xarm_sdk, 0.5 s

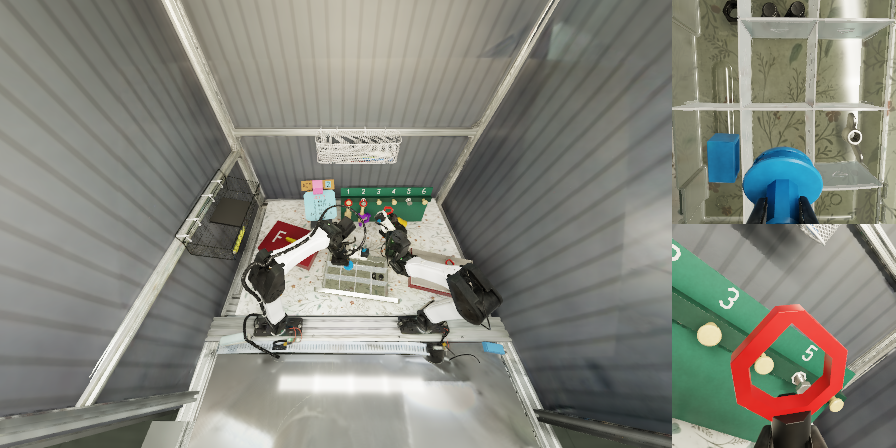R 393 -204 242, 98 -21 2, -16 -71 68, 16. L 225 11 138, -7 -32 -95, -99 16 2, 16. Camera -147 49 897, 61 1 -79, -1 -100 -2
right.set_servo_cartesian([393.0, -204.2, 241.9, 88.4, -47.1, 79.3])
right.set_gripper_position(146)
left.set_servo_cartesian([225.1, 10.9, 137.5, 178.5, -19.0, -98.6])
left.set_gripper_position(147)

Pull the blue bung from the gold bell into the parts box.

right.set_servo_cartesian([392.9, -204.3, 244.6, -86.2, -65.9, 255.1])
right.set_gripper_position(0)
left.set_servo_cartesian([225.0, 10.8, 137.6, 178.4, -19.0, -98.5])
left.set_gripper_position(0)
